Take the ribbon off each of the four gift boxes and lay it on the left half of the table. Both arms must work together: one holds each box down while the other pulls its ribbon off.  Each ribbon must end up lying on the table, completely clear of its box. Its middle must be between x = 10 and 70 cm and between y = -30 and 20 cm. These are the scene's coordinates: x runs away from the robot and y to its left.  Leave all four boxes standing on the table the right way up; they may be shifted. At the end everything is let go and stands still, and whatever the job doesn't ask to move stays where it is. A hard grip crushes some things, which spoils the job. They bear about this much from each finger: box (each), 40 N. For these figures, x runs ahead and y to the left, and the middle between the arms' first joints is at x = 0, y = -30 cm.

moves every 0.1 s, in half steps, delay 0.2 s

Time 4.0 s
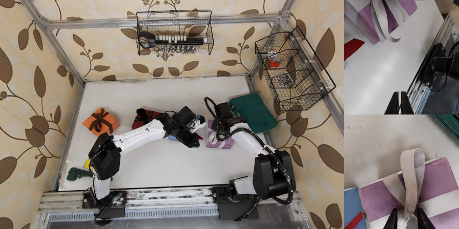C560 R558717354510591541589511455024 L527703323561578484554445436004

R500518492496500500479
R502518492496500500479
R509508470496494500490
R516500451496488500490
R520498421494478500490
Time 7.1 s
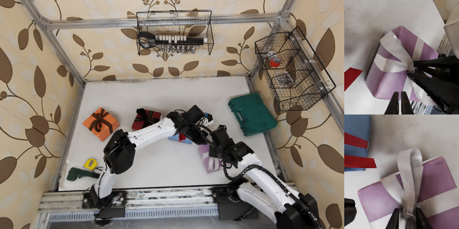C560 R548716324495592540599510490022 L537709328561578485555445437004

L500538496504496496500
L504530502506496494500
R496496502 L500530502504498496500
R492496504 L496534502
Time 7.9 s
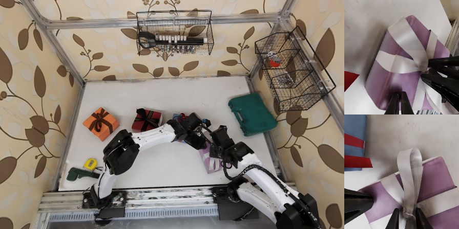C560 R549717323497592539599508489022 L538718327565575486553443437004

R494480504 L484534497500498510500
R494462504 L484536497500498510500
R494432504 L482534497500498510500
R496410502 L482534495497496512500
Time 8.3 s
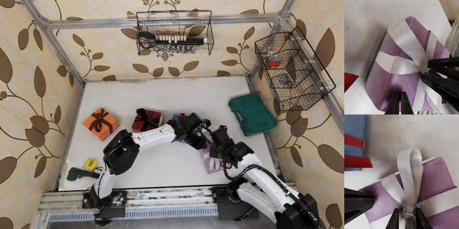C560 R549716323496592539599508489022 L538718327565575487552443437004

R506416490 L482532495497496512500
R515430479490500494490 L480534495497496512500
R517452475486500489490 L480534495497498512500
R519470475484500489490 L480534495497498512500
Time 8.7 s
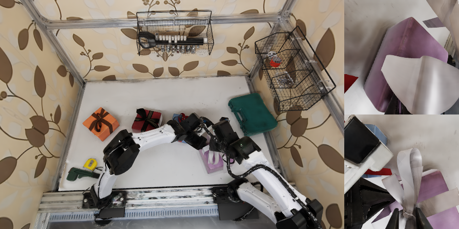C560 R546700327491589545598515491022 L538718327566574487552443437004

R517494477484502489490 L478534495497498514500
R517506477486502489490 L480534495497498514500
R515512481488500489490 L480534495497498514500
R513510485490502492490 L478534495497498514500
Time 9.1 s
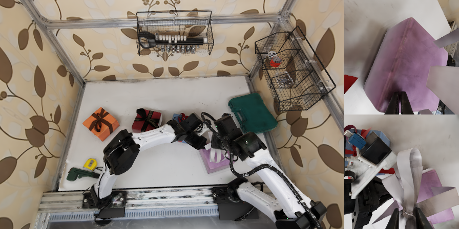C560 R547693326491589544598515491022 L538718327566574487552443437004

R511508488492502492490 L478534495497498514500
R510508490492502492490 L478534495497498514500
R508506492494500494490 L478534495497498514500
R508502496 L478534495497498514500
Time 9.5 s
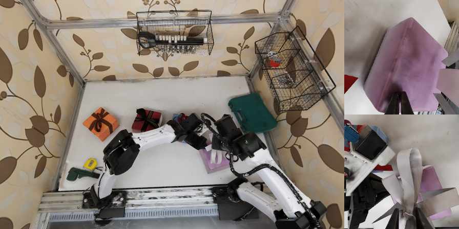C560 R547694325492591541599513490022 L538718327566574487552443437004

R506500498 L478534495497498514500
R504498500 L478534495497498514500
L478534495497498514500
L478534495497498514500
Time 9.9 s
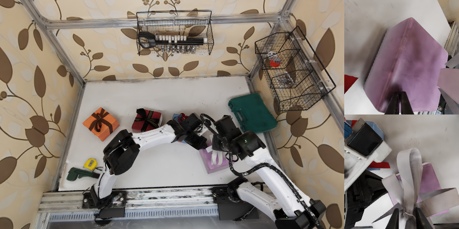C560 R548695324494592539599511490022 L538718327566574487552443437004

L478534495497498514500
L478534495497498514500
L478510495497498514500
L478486495497498514500
L470444509499490516500
L461400522501484518500
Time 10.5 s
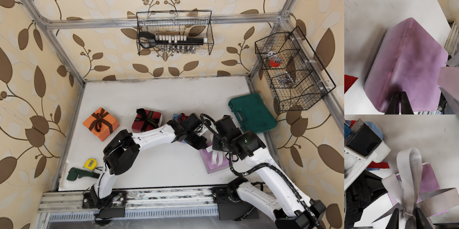C560 R548695324495592539599510490022 L538718327566574487552443437004

R474494501502502500490 L435388565507464522508
R450490498502504500490 L413382598513448525508
R402480495500510500490 L380400624517432529512
R374476494498518502490 L359418633518424533508
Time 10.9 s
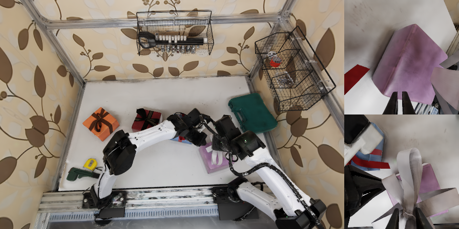C560 R546694324494591540599510492022 L535710331558581494563450441009

R354478493500526502490 L346440621518422535511
R354488493502534502490 L341450608518422535507
R356506491502538500490 L331454598520422535511
R358520493502538500490 L325452594524422533508
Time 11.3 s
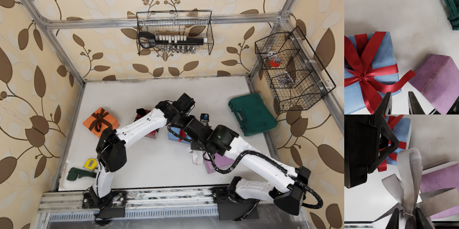C560 R522690323494592539599509494022 L517703351541589519587467464023

R372560494502536500490 L318452579526422533511
R388592495502534500490 L311454565526422533507
R408624496502532500490 L318462545522426533509
R410638500504528502490 L330466534523432531506
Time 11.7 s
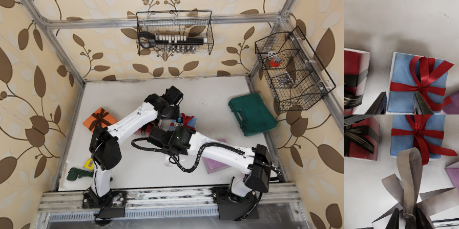C560 R497695321499592540598508483022 L493702365514592538599486497036

R414636502506524506490 L363466519519446525505
R420632500506522506490 L389466511515458519500
R440616501506518506490 L428462505514472511500
R460602502506514506490 L450462500510482506500
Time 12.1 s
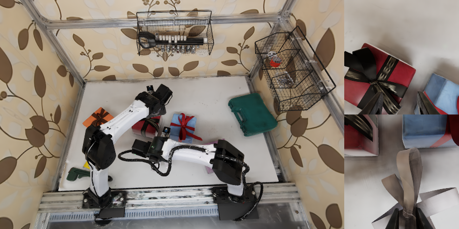C560 R483716320505592539596506473022 L472702371487588545596500527044

R478580503506510506490 L466464496508490504500
R494570502506506504490 L470466495506492502500
R506556498504504498490 L472466495506494502500
R510540496504504496490 L474468495504494502500
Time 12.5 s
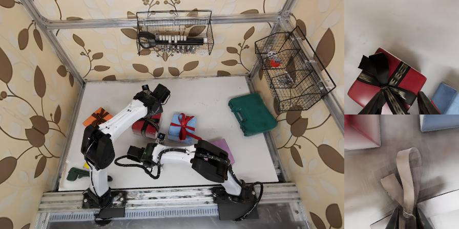C560 R476731321503592540594511468022 L467701372481587546594503533045

R510526496502504494526 L478472495504496500500
R514522495502504492526 L484482497
R518524493502502492521 L492494500
R518524493500502492500 L498504498
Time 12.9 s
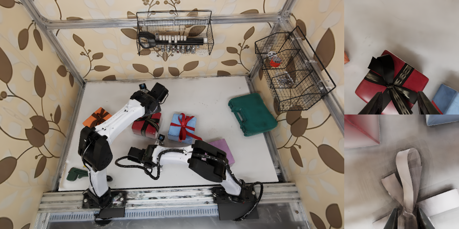C560 R475734321501591541594513468036 L465697372480585548594502535045

R516520493500502492500 L502508498
R512514497500502494500 L502506500
R510508498 L502504500
R508502498 L502504500
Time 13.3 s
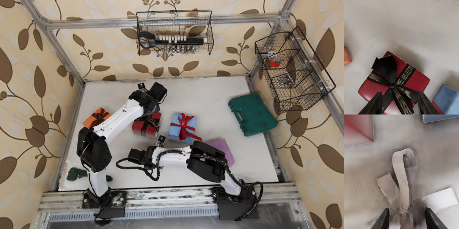C560 R476736321504591541594511467046 L464696372480585548593502536045

R506502498 L502504500
R504502498 L502504500
R504502496 L502504500
R504502498 L504502500
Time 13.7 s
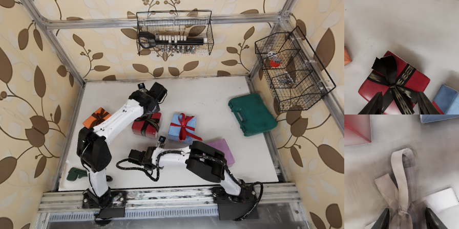C560 R477736321505590542594511467046 L464696372480585548593502536045

R504500496 L502502502
R504500496
R502500498
R502500498
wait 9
R500476498
R500452498
R502404502500498504500
R495354512504498510500
R506324536510488541493
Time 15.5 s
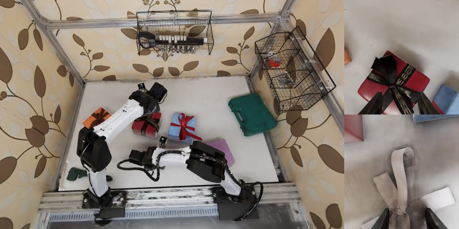C560 R479736319508591540594506467046 L464697372480585548593502536045

R525322555515478563493
R551340571518470577489
R536352580522464585493
R524374589524456587489
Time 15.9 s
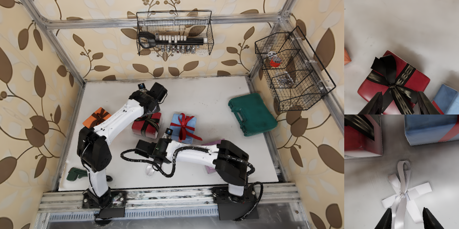C560 R486714322492591540593522470038 L464697372480585548593502536045

R523384597524450585492
R539414608524444577489 L524504493500504500500
R549432610527438573493 L547508486500510500500
R551468605517434567488 L596520469500522500500
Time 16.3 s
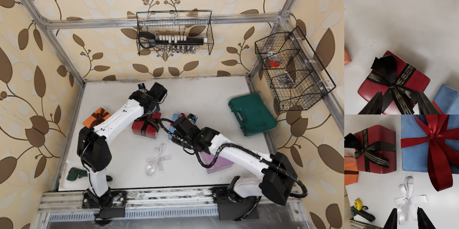C560 R501701336456581539581555478025 L464697372480585548593502536045

R551490597509432563492 L636526454500530500500
R538512580501434554493 L665530446502536500500
R531512568500440550500 L669532446502536498500
R518498547506450542500 L648528453502532498500
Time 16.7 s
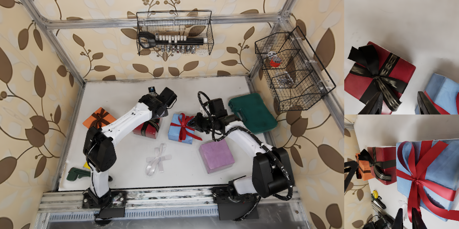C560 R518705353430567524565574483011 L478700367485586549597503524045

R510492533508460534500 L632524458502528498500
R501482514511474525500 L600516467502522498500
R496476510513482517500 L575512472502516500500
R494474508515488513500 L539506482502510500500
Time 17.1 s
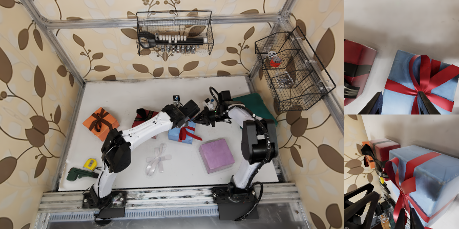C560 R523711361416555504554583487007 L503706360495586551600503505045

R495476516516492509500 L521502489
R495480520516496507500 L506500492
R495482522516496507500 L504500492
R497486520512498505500 L504500492
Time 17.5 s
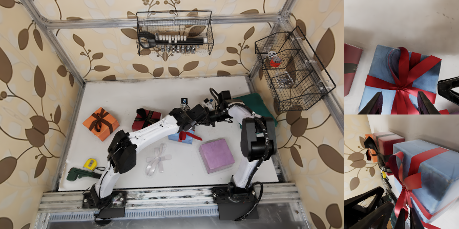C560 R523710359414551500551585491007 L510707358498585552600502500045

R497490516510498504500 L504500492
R499496512508500502500 L502500494
R502500506
hold
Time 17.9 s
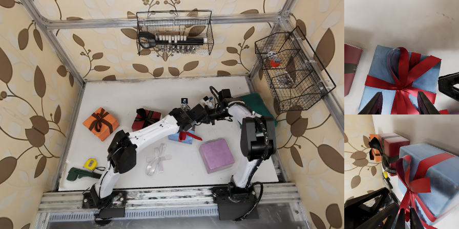C560 R522708361413549501549587495007 L510707358498585552600502500045

hold
hold
R500502496
R500502496
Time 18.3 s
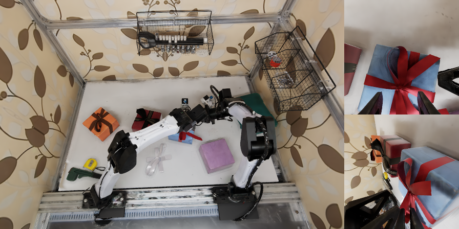C560 R522708362413549502549587497007 L510707357499585552600502500045

R500502496
R500502496
R500502496
R500502496
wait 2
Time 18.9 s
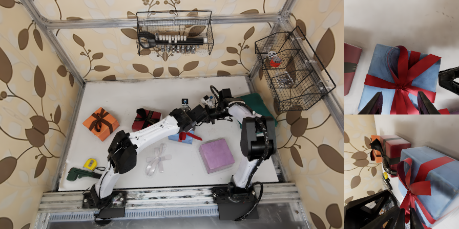C560 R522708362413549502549587497007 L510707357498585552600502500045

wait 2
R500512496498502500500 L498514498
R498524492498504498500 L496530494498502500500
R498538490498506498500 L496546492
R498542496500506498500 L502546494500504494500
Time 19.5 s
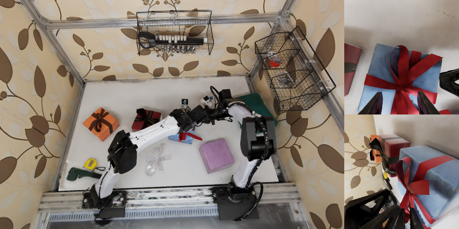C560 R522709361413549502549587496007 L510709357497585552600503500045

R500538506504506498500 L510540498502504492500
R499536512508504498500 L516532503505504488500
R499532514506502498500 L514530501500504492500
R501530512 L512532499498504494500
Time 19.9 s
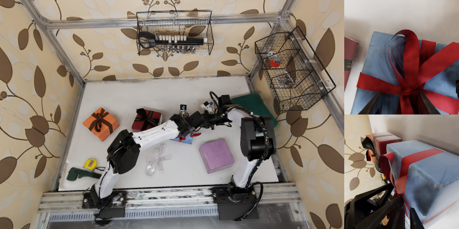C560 R523716358413549503548587492007 L508718356496585552600505499045

R502522510 L510530496496504496500
R502516508 L508530494494504498500
R500516504 L508528492492504498460
R500516504 L506524490492502500460
